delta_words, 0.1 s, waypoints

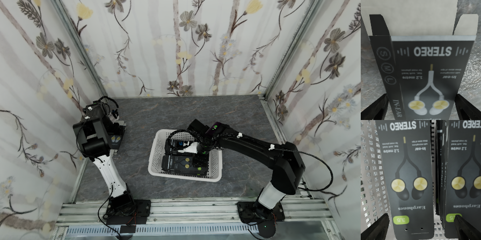R 65 756 358, -25 97 4, 15 0 99, 86. L -406 838 543, 6 100 5, 99 -5 -11, 89. Camera 883, -1 79 61, 100 2 0

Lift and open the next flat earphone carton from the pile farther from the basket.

R left 9 up 10 away 9 tipaway 2 ccw 1 tipleft 9 open 9 L right 25 up 46 away 8 tipaway 9 cw 4 tipright 3 close 2
